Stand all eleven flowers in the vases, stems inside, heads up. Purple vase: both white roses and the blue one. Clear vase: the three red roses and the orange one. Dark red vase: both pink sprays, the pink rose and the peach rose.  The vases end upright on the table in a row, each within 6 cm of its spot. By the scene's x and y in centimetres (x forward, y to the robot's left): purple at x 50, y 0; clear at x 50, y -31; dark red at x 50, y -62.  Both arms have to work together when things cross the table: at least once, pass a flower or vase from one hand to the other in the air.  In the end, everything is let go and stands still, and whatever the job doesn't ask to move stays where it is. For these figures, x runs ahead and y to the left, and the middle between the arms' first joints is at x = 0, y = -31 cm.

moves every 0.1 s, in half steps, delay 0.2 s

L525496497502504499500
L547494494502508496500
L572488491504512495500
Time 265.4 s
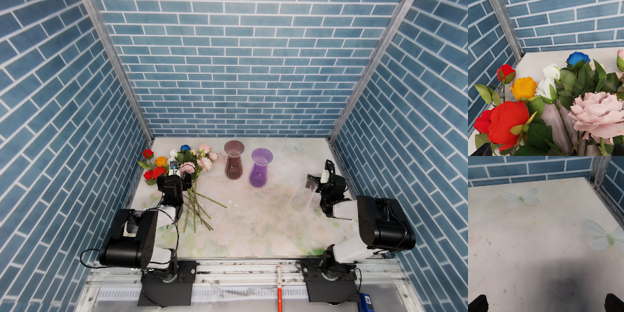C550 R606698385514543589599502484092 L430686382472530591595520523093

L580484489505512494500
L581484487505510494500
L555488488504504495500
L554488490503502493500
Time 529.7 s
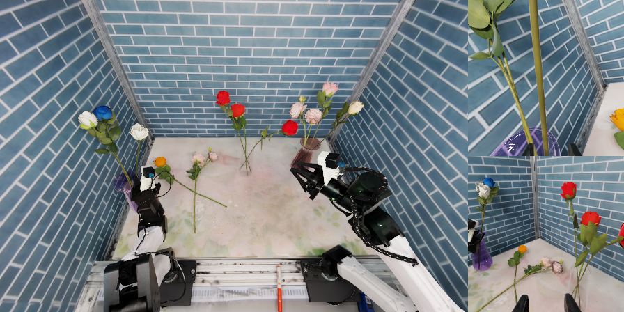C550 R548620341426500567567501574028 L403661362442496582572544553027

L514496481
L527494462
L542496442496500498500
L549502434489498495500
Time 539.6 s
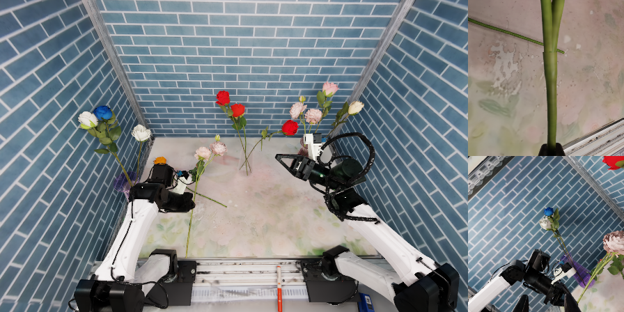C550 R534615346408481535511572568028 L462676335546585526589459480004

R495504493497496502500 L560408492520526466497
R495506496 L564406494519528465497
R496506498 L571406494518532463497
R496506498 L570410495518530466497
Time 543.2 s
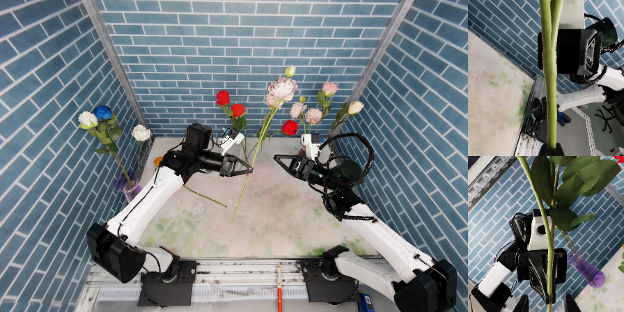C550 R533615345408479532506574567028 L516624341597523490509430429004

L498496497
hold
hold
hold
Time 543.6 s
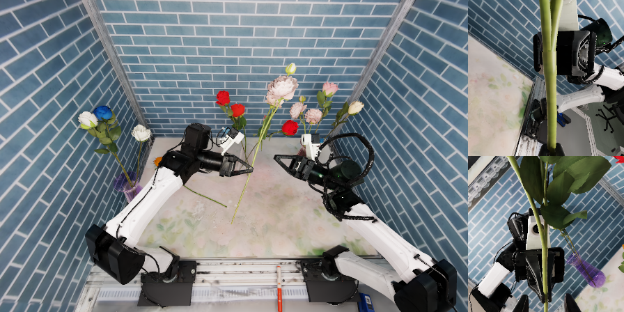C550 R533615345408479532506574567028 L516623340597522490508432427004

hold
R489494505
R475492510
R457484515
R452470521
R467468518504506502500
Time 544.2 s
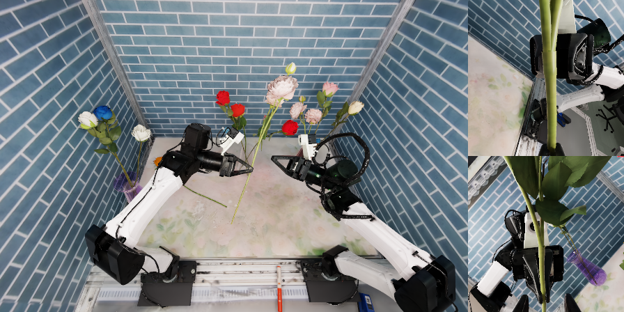C550 R530616346407480530506575566028 L516623340597522490508432427004

R473470521504508502500
R478476520504508502500
R474474518504506502500
R477476516502506503500
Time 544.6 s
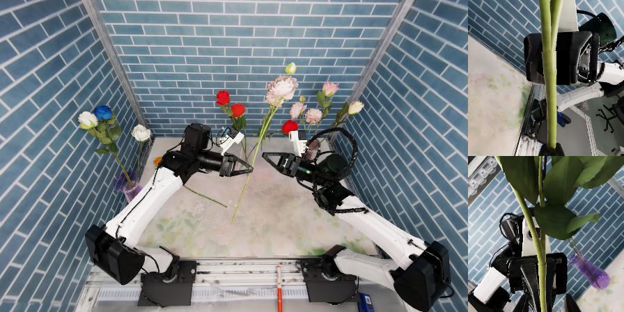C550 R523614348407480530506575566028 L516623340597522490508432427004

R489478512502506503500
R492478510502506503500
R492476510
R487476509
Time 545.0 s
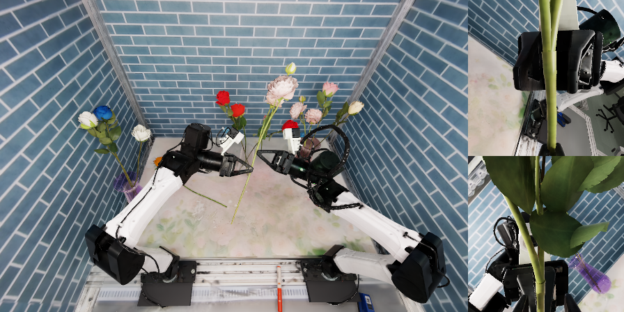C550 R519613349407480531506575566028 L516623340597522490508432427004

R485478510
R487480509
R492482510
R497482507
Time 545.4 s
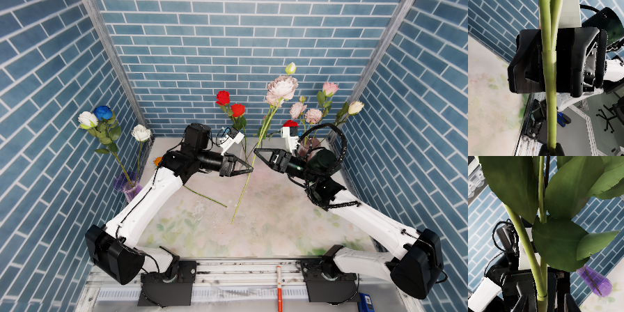C550 R516612350407480531506575566028 L516623340597522491508432427004

R502482506
R502482503
R502482503
R502482503
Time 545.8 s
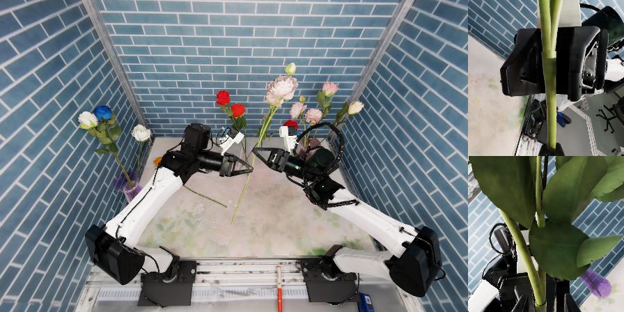C550 R515612351407480532507575566028 L516623340597522491508432427004

R502486503
R501494502
hold
hold
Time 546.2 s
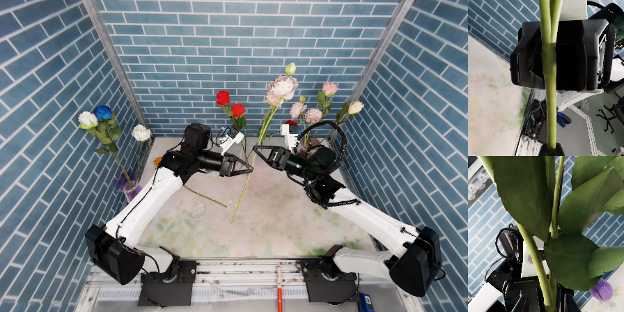C550 R516610351408479532506574567028 L516623340597522491508432427004

R498500501499500498472
R500500500500500500472
R500500500502500499490
hold
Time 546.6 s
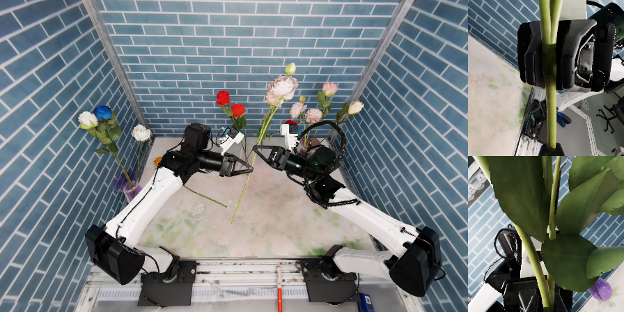C550 R515610351408479533507574567004 L516623340597522491508432427004

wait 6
L500502500500500500523
L500502500500500500523
L500502500500500500517
hold
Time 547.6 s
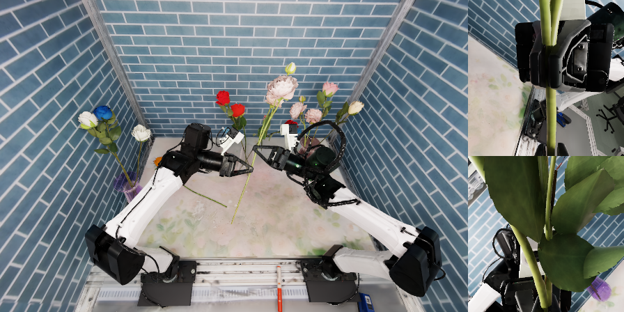C550 R515610351408480533508574567003 L516623340597522491508432427017

hold
hold
L477496502
L455490505
L430484505498500501500
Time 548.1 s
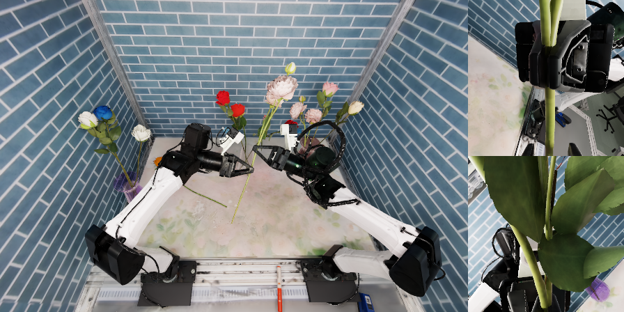C550 R515610351408480533508573568003 L516623340597522491508432427026

L413474504498500501500
L411478498497502502500
L438494492494506502500
R513494505501506497498 L447522490481496508500
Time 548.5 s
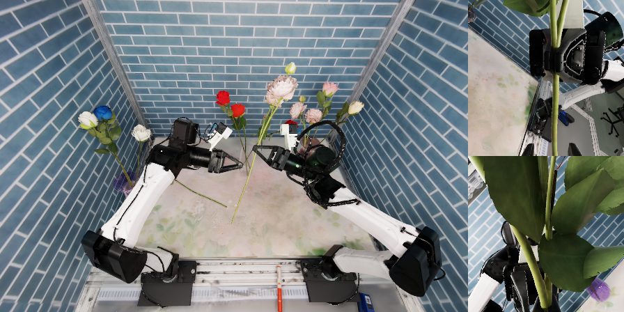C550 R515610351408480533508573568003 L505620343597524496513433427026

R526492513504512492498 L450540491473486514500
R550486523509524484498 L448546502471474518500
R573482532514534478498 L451554507469468522500
R584480534518540473498 L458560510468464524500
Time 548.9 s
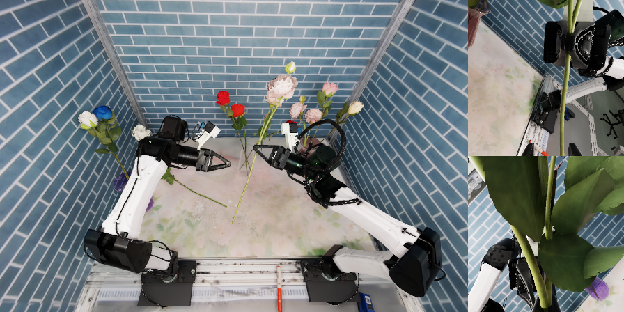C550 R517610352408481535510574567003 L496622344596528499520429432026

R585486538517542469498 L461560515467462526500
R559504532511532473498 L471546515475470520500
R557510536508534473498 L472548522475470520500
R565512540507536471498 L469552529476466522500
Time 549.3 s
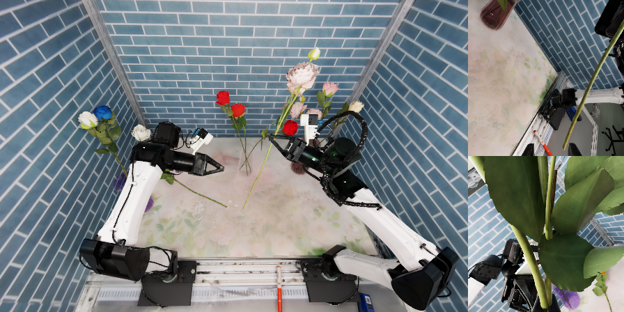C550 R529603357414485549529565570003 L491630345591540508538424447026

R558506535507532475498 L473544524480470516500
R566494532510534476498 L472548527481468518500
R569490530513536474498 L471552532479466519500
R560494527511530478498 L476544529484472516500
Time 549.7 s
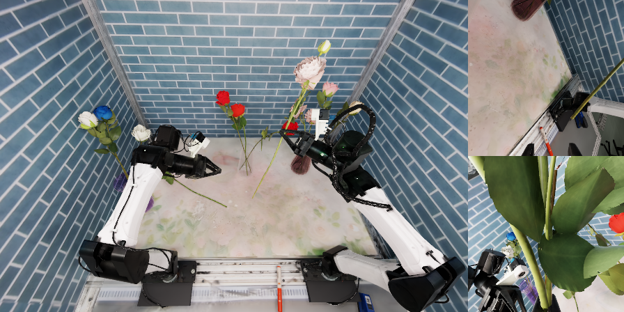C550 R539602363422493562547558566003 L487638348584551516553424463026

R568490531512534475498 L476550532481470518500
R570490534511536473498 L476556536479468519500
R562490530510532476498 L478550532483472517500
R567492536510534476498 L479558536479470519500
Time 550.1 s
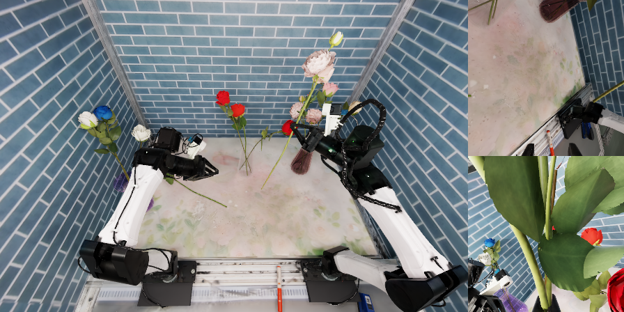C550 R547599367430496572560550562003 L484644351578559522563426476026

R570498541508536473498 L480566538478468520500
R562500540506532477498 L485560535480472516500
R566494539507534475498 L482568537476470519500
R571490539509536474498 L480568541478466520500
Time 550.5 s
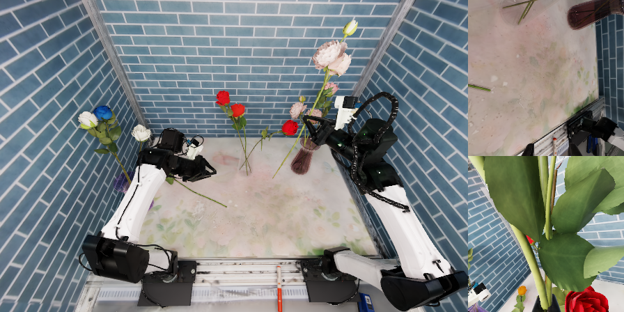C550 R557595372442497582574540554003 L481651355568568526572431493026

R563494534508532477498 L483560536481472518500
R567492536509534474498 L479564536479468519500
R573492539509538472498 L474568540476466522500
R562494533508532477498 L478558532481472518500
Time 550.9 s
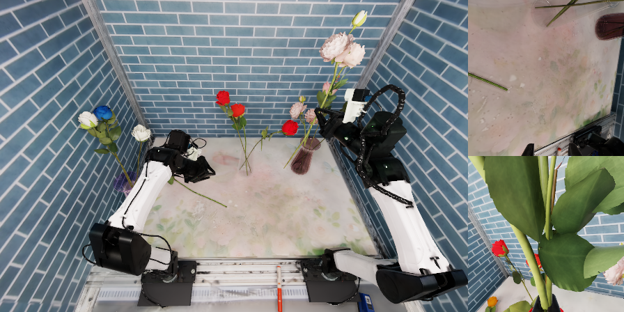C550 R567592377455498589585530544003 L479659359558577527578438509026

R566494535510536476498 L471560535478470520500
R571492539511538473498 L465560537479466522500
R582486548514546471498 L455564544474460525500
R587484552517550469498 L447562546473458528500
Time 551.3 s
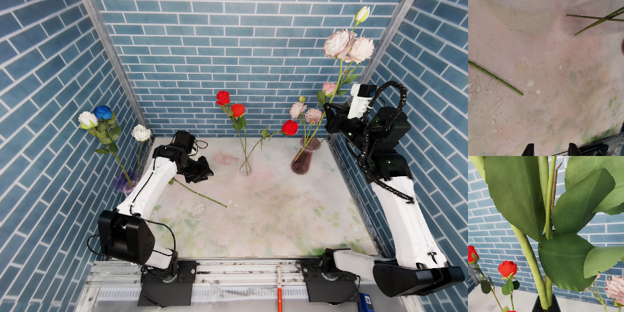C550 R575590382468498595593519532003 L476668364547585525581447526026

R577488561516546470498 L440550544475458527500
R572488572517542471498 L436544534475460527500
R560488565516534477498 L438536523477466523500
R546496570513526484498 L426532520475466524500
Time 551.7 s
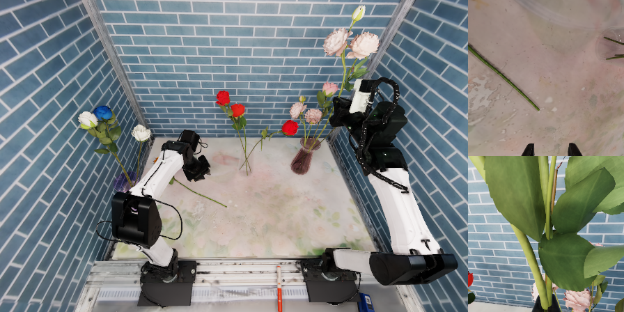C550 R586590391487496599599505513003 L471677371533592521580461545026

R536494573513520486498 L419530517474466523500
R527490564513516491498 L423526515476470522500
R523494557510512493498 L418534511474468523500
R517496549508510494498 L414538509471468525500
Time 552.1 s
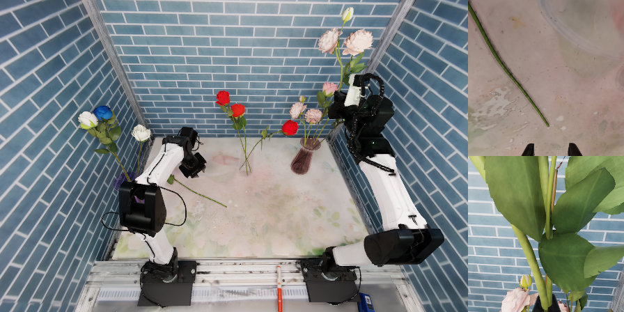C550 R591592404497494600600497503003 L462681376521596517575473560026

R515488539509508496498 L419536505472470522500
R513488523508506497498 L423550502475474520500
R513490508506506498498 L436556496475478517500
R513490501505506497498 L445558494479480515500
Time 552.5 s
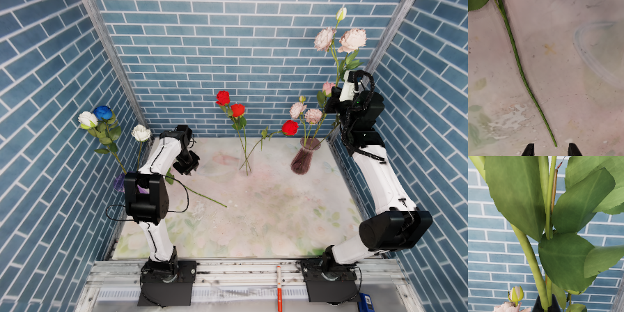C550 R592593412499493600600495501003 L451686380510599511568485572026

R512488499505506497498 L451554495480482514500
R512490499505506497498 L458544495485486510500
R513492501503506498498 L468538496490488510500
R510496500 L475536495491492508500
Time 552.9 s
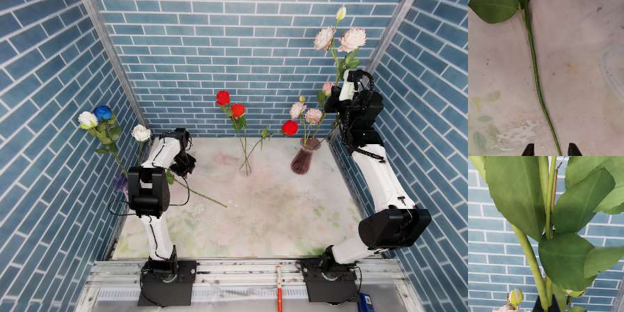C550 R592593412499492600600495501003 L445693381504600504563494577026

R507498503 L480538492490492507500
L481542486489494505500
L483544485488494504500
L484542484489494505500
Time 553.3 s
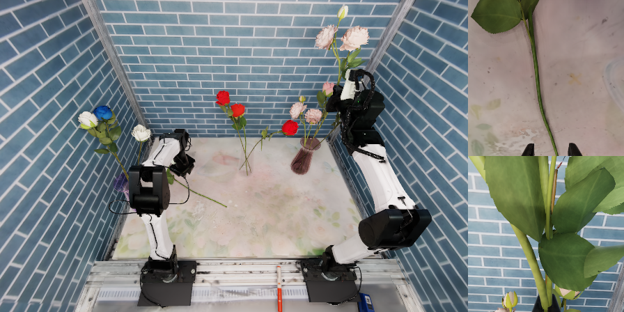C550 R594591412501490600600494498003 L443695382502600504562495579026

L483540485491494504500
L483534485491494504500
L483528485491496504500
L484522487491496504500
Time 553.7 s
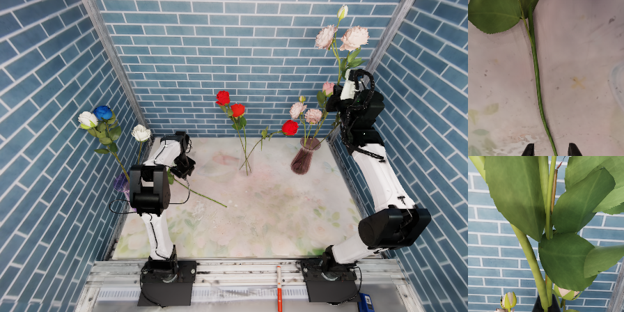C550 R594592413502490600600494498003 L443699382502600504561496579026

L484522484488496504500
L483522483488494504500
L483520483488494504500
L484516484491496504500
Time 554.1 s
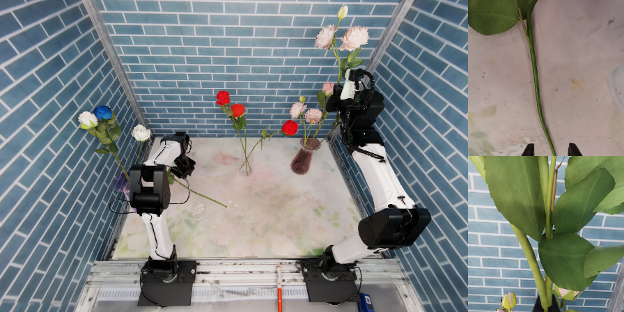C550 R594591413502490600600494498003 L443699382502600504561495579026

L491510487492498503500
L496506488494498502500
L499504491
L499502496
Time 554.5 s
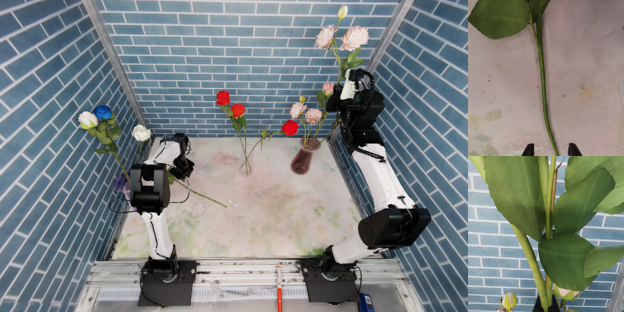C550 R594591413502490600600494498003 L441701382501600502560498580026

L501500497
hold
hold
hold
